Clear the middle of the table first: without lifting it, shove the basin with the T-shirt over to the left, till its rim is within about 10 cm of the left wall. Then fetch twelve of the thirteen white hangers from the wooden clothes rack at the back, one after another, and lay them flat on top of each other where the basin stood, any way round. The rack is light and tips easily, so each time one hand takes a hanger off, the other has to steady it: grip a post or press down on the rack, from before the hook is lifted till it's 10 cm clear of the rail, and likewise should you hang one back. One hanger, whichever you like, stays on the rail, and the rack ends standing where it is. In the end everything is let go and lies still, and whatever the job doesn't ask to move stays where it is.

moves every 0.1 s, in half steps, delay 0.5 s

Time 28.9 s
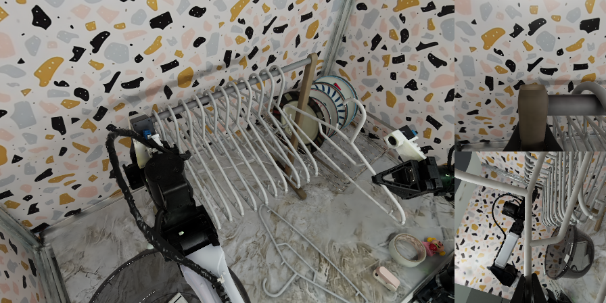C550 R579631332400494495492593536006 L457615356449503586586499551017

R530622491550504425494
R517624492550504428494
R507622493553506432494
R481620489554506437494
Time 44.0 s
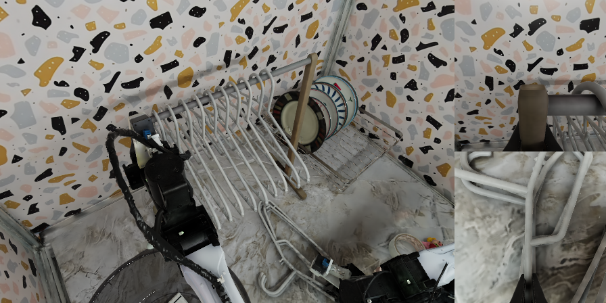C550 R570715310458587526551499586006 L457615356449503586586499551017

R500500500500500500515
R500500500500500500515
R500500500500500500512
hold
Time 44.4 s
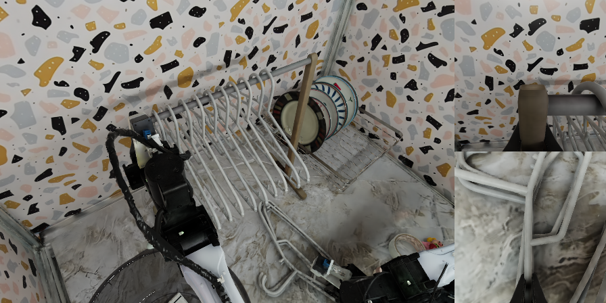C550 R570715310458587526551498586006 L457615356449503586586499551017

hold
hold
R503486499
R503472499
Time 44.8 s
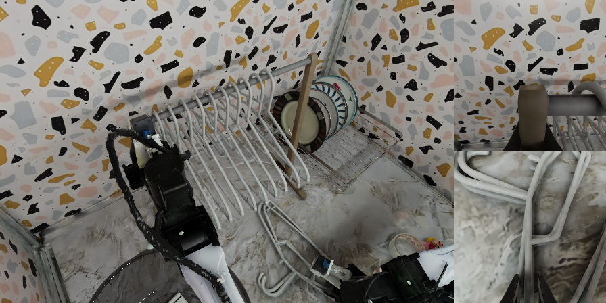C550 R570715310458587527551498586019 L457615356449503586586499551017

R502432516492502509500
R499394531486502522500
R491364557471504541500
R494364578463504552500
R501380585457500553500
R503394574455492557500
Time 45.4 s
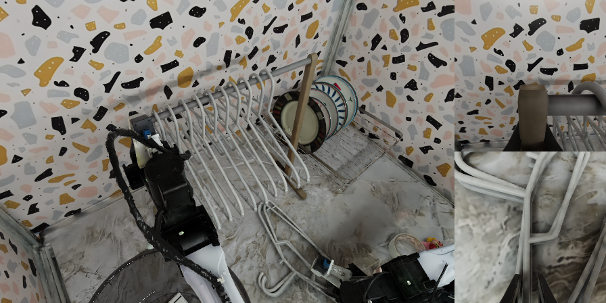C550 R572714311459587527551497586019 L457615356449503586586499551017

R488388564455488561500
R480378559455484568500
R469370554455482571505
R463360552457482575505
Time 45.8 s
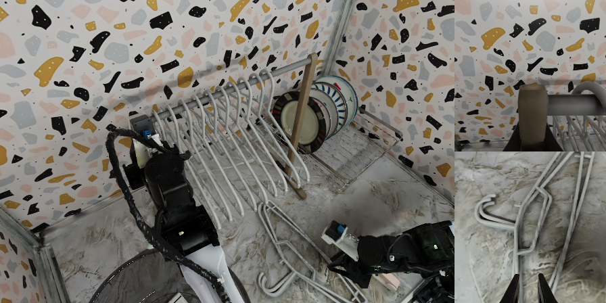C550 R571694325441578520557522579019 L457615356449503586586499551017

R451348552457484579508
R443338556457486582506
R436332560459488583510
R435326565461490584507
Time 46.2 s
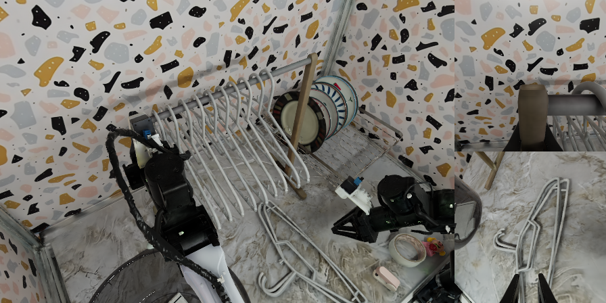C550 R572682341423563510552553567021 L457615356449503586586499551017

R436320568465492585511
R438314572465494585508
R437328554476494573507
R436346539483494561500
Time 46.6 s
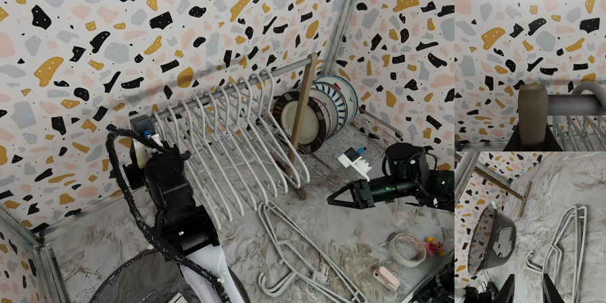C550 R565668353407536501532581550032 L457615356449503586586499551017

R452378514494494544500
R465410498502494530500
R486438493504496519500
R495454497506498513500
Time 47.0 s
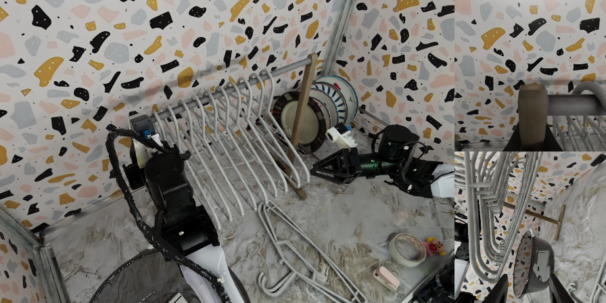C550 R552651366400504500504596529044 L457615356449503586586499551017

R500462500505500511500
R500466500506498509500
R499468497506498509500
R499468497508498510500
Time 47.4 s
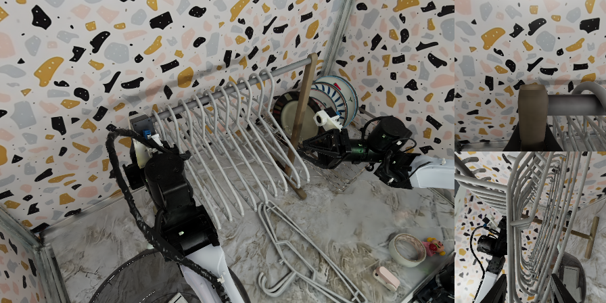C550 R545640368401489498489596524045 L457615356449503586586499551017

R501472496507498507500
R499482497504498505500
R499492497
hold
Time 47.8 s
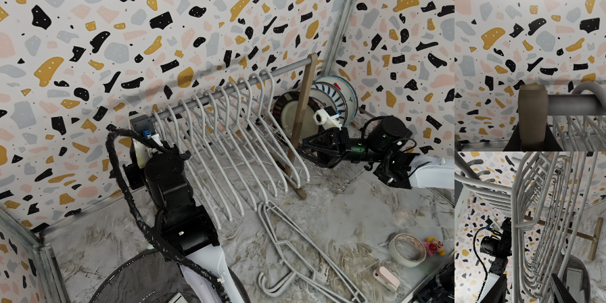C550 R545639368401488499488596524045 L457615356449503586586499551017

hold
R499504497
hold
hold
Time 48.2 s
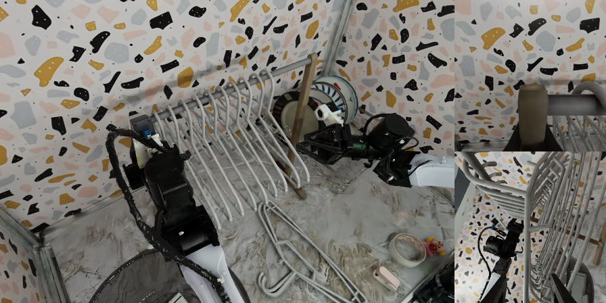C550 R545635368401484499485595526045 L457615356449503586586499551017

hold
R491500499
R482498495
R468496493498500496500
R460494495
R462496503496504495500
R465502510496506495500
R475508512496508495486
R484510513498508496486
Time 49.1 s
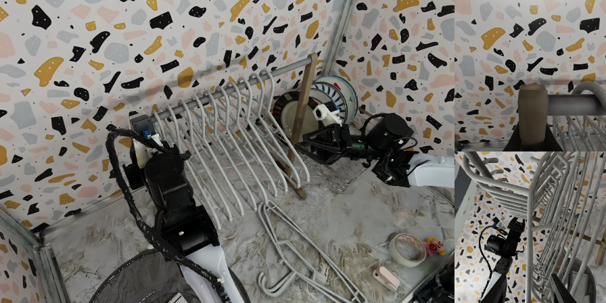C550 R542635366401484496483595526045 L457615356449503586586499551017

R491508513499508497472
R496506514499506497480
R497504512501506498489
R498502511501506498500
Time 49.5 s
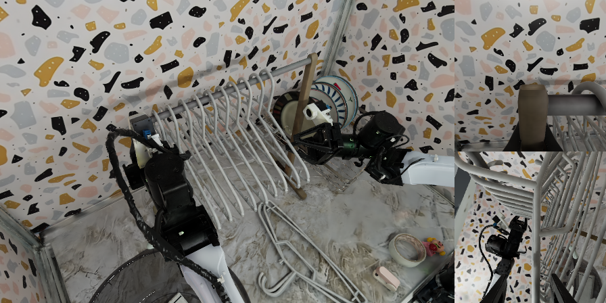C550 R536633365401484495484595525040 L457615356449503586586499551017

R499504509501506498500
R499504509501506498500
R500504507501504498488
R499502504501504498488
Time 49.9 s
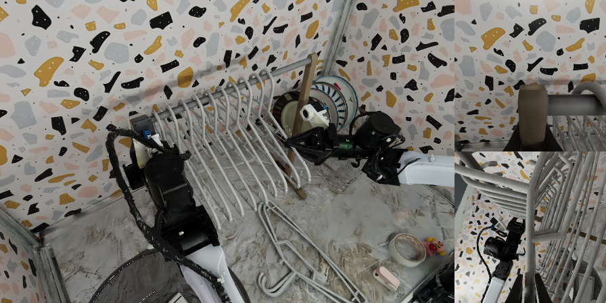C550 R535634365401485495484596524012 L457615356449503586586499551017

R499500504501502498494
R501500503498502499494
R501500503498500499494
hold
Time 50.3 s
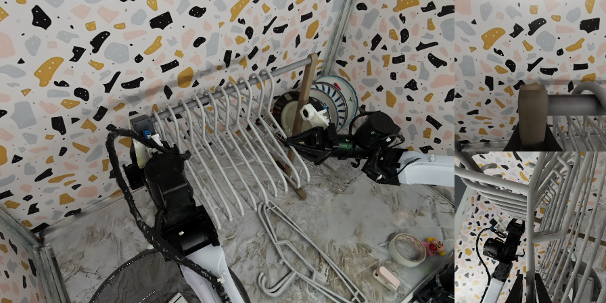C550 R535634366401485497485596525007 L457615356449503586586499551017

hold
hold
hold
R502486501
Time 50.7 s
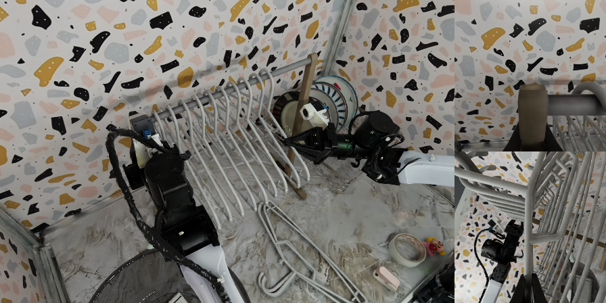C550 R535634366401486498486596526006 L457615356449503586586499551017

R502472501
R502448497
R506428492
R513420487
R519420482
R526436472504500505494
R529450467504500505494
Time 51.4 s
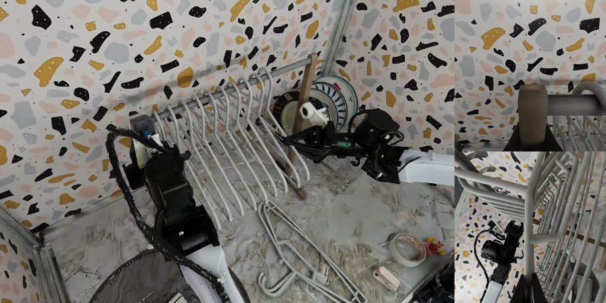C550 R534632367401488498487596524006 L457615356449503586586499551017

R535464458504500505494
R537476452504498505494
R545488443
R548492438
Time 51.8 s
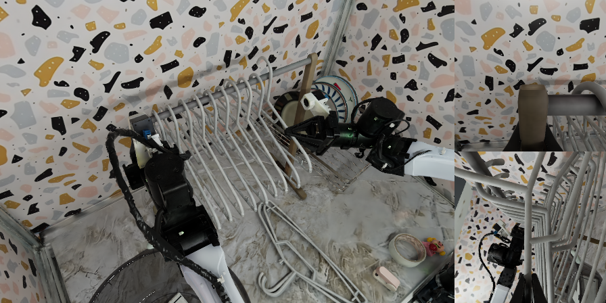C550 R535625367401488498488596524006 L457615356449503586586499551017

R560494427
R570492417504500505494
R583504401513500492494
R589518391522500478494
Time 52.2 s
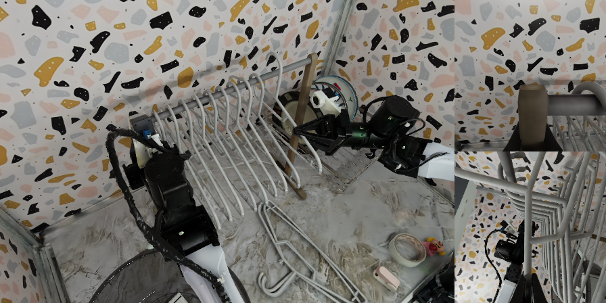C550 R539621362401488498488596524006 L457615356449503586586499551017

R589540391532500459494
R583566397540500443494
R573596412542502430494
R567610422545504422494
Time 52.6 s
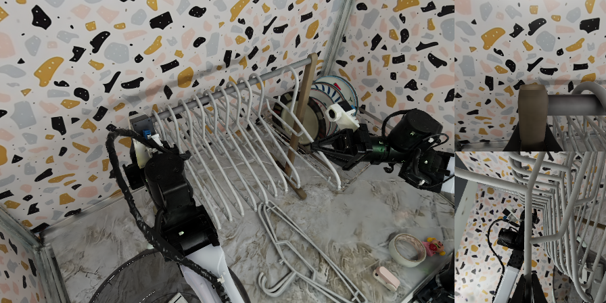C550 R549622349401489497489597523006 L457615356449503586586499551017

R567622436546504420494
R569628447549506422494
R566646469551506423494
R562654483553508425494
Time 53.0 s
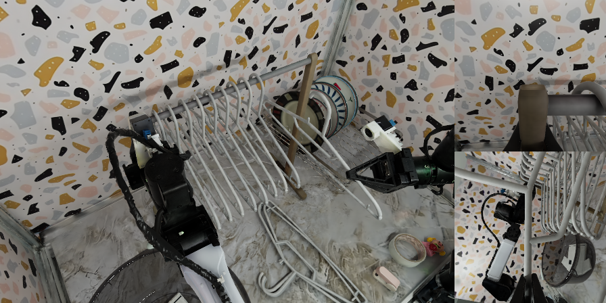C550 R562625331400509495506592539006 L457615356449503586586499551017

R552662494553508427494
R543676497553506427494
R523686498551504431494
R507680497548502438494
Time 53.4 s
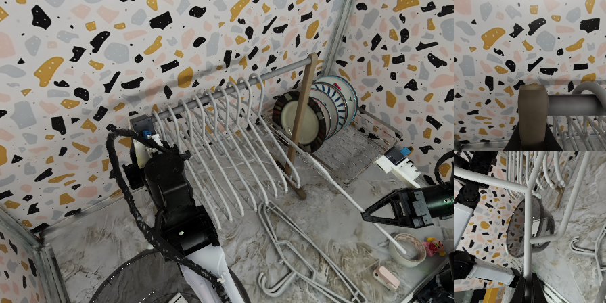C550 R571642318411546498536573558006 L457615356449503586586499551017

R478664490542500451494
R459652482538498461494
R446634481529498474494
R445622482523498484494
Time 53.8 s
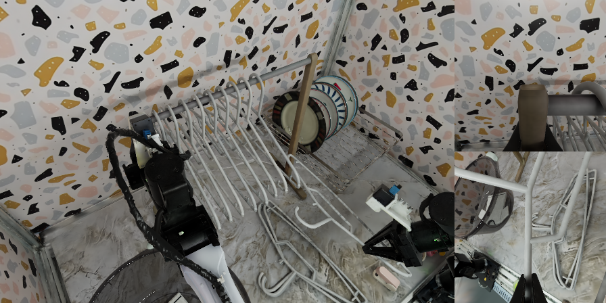C550 R577667313434574511557539572006 L457615356449503586586499551017

R460594492515500496494
R471576497509502504494
R484554502506502509494
R492544504504502508494
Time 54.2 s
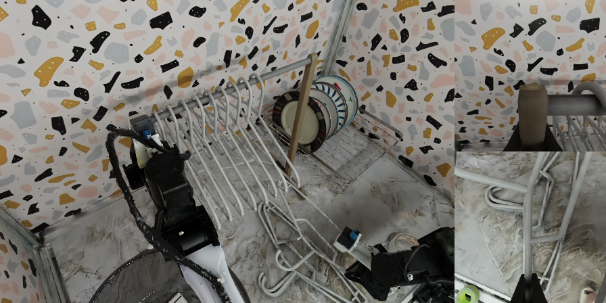C550 R574695309459588525560505580006 L457615356449503586586499551017

R497532505503502507494
R498524503502502504494
R502516504
R504514505
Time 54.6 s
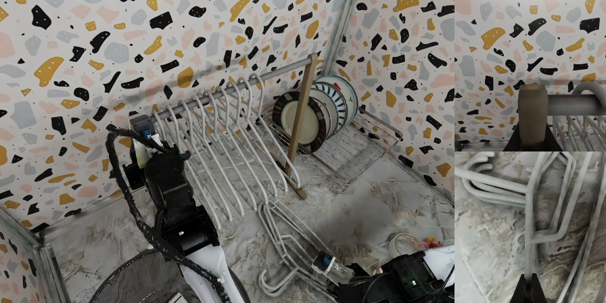C550 R569709308463588529558498581006 L457615356449503586586499551017

R507512507
R510512507
R510512507
R512512508
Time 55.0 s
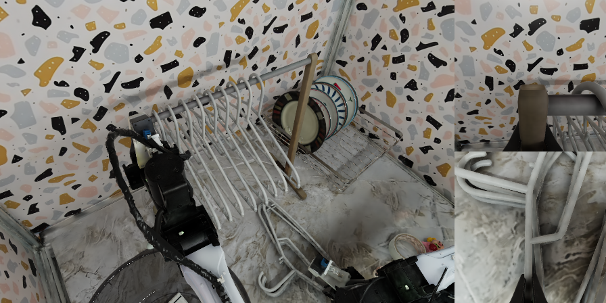C550 R568712308461588529558500581006 L457615356449503586586499551017

R510510507
R507506504
hold
hold
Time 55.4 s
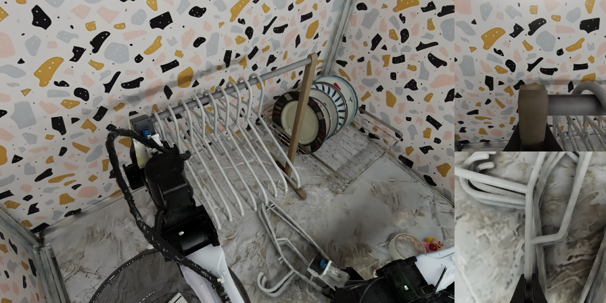C550 R567712307460587529558500581006 L457615356449503586586499551017

hold
hold
hold
R500502500500500500515
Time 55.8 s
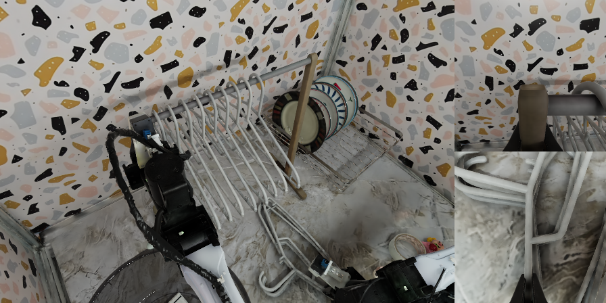C550 R569713308461587530559498581006 L457615356449503586586499551017

R500502500500500500515
R500500500500500500512
hold
hold
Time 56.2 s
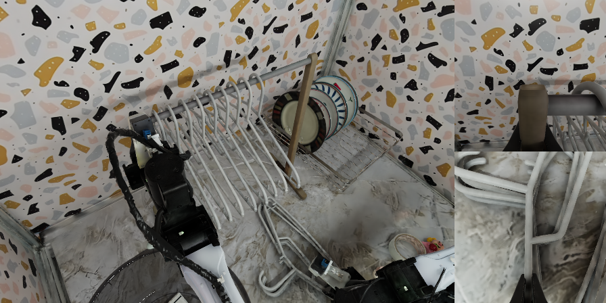C550 R569713308461587530559498581006 L457615356449503586586499551017

hold
R501486498
R501472498
R500434514493500510500
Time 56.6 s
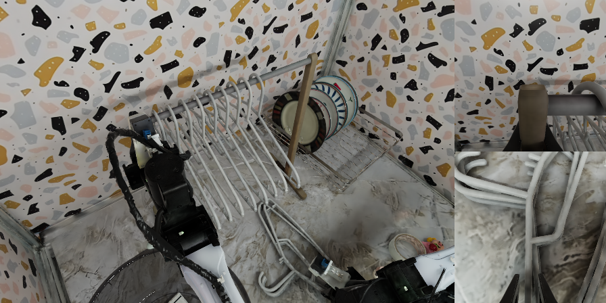C550 R568713309461587531559498581019 L457615356449503586586499551017

R493396529486502522500
R486366553474500543500
R485364577465500553500
R491378583461496558500
R485388574460490560500
R472386563460484564500
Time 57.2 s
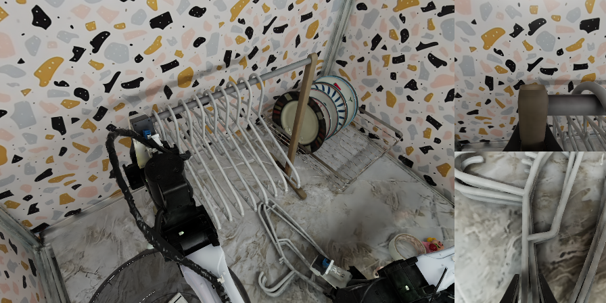C550 R569709310459586530560501580019 L457615356449503586586499551017

R464376558459480569500
R458368556460480574505
R453360553462478578505
R445352550463478581508
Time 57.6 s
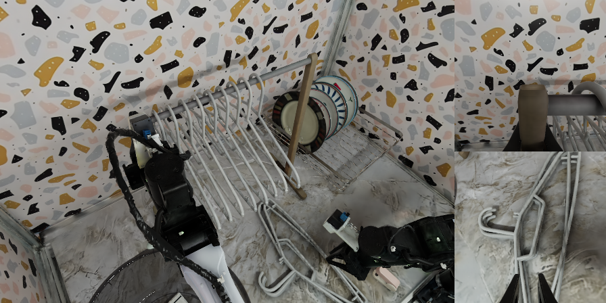C550 R569690326439576521563531571019 L457615356449503586586499551017

R441344552463480584506
R435338555463482584510
R431324560466486588508
R432314563469488590511
